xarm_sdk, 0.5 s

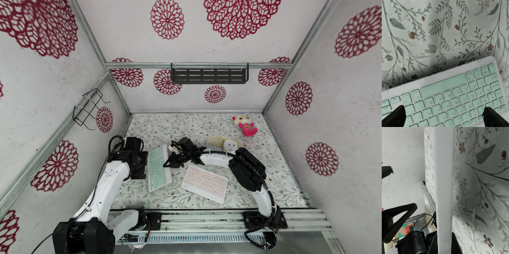R 253 197 84, -22 87 -44, 8 -44 -90, 7. L 236 311 116, 28 1 -96, 96 2 28, 85. Camera -57 60 798, 64 -1 -77, -1 -100 0
right.set_servo_cartesian([253.3, 197.0, 83.8, -116.2, 1.4, 13.3])
right.set_gripper_position(63)
left.set_servo_cartesian([236.5, 310.5, 115.7, 163.8, -0.3, 91.4])
left.set_gripper_position(770)

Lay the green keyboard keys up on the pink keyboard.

right.set_servo_cartesian([288.3, 163.7, 145.6, -107.8, 4.8, -18.5])
right.set_gripper_position(0)
left.set_servo_cartesian([222.1, 271.3, 199.3, 134.2, -6.6, 58.9])
